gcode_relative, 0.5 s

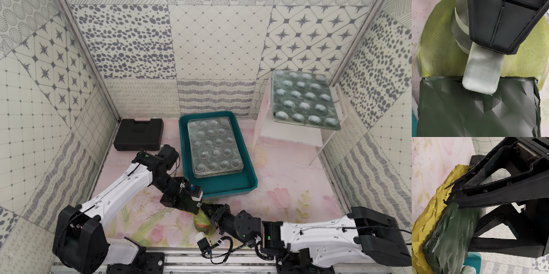R 140 57 187, 58 78 -25, 16 19 97, 2. L 171 123 157, -19 -53 -82, -95 32 1, 51. Camera -119 55 884, 64 0 -77, 0 -100 0

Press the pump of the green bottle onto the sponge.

T1 G91 G1 X0.5 Y0.2 Z-11.5 A0.0 B-0.1 C0.0 S2.1
T2 G91 G1 X0.6 Y0.5 Z-0.6 A0.3 B-0.2 C0.0 S46.6
